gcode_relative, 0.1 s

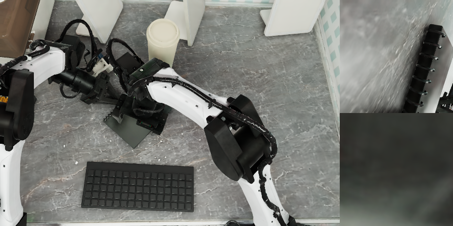R 300 29 18, -16 18 -97, -35 -93 -12, 92. L 380 88 9, -23 -80 -56, -12 -54 83, 0. Camera -1 -1 851, 38 -7 -92, -1 -100 7

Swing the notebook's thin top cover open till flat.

T1 G91 G1 X0.0 Y0.0 Z0.0 A0.0 B0.0 C0.0 S92.1
